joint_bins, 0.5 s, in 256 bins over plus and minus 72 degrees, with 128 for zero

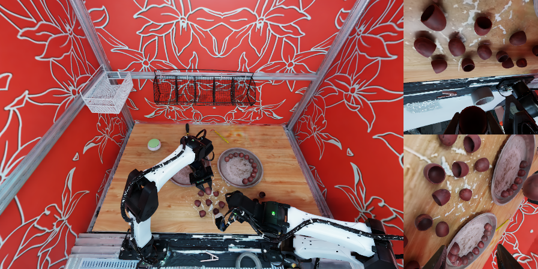R joints 69 63 45 -36 25 -66, 166 -66 140, 58 33 -75, 58 48 66, 51. L joints -37 108 96 -83 29 -48, 212 34 154, -36 -35 -87, 26 -93 27, 29. Camera -92 60 861, 66 0 -75, 1 -100 1

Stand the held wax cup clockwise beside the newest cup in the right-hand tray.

137 128 117 156 138 114 137 131 132 124 134 142 114 62
